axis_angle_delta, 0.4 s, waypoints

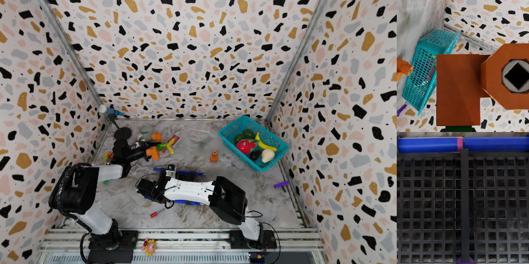R 208 64 82, 50 -6 -86, -12 -99 0, 29. L 402 145 172, 57 -81 -14, 42 14 90, 16. Camera -114 -55 889, 64 -1 -76, 0 -100 1

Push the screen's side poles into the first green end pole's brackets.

right position: 1.6 -0.2 -4.3; rotation: 0.13 0.87 0.48 0.7; gripper: 3.0
left position: 0.0 0.0 0.0; rotation: 0.10 1.00 0.00 0.1; gripper: 0.0
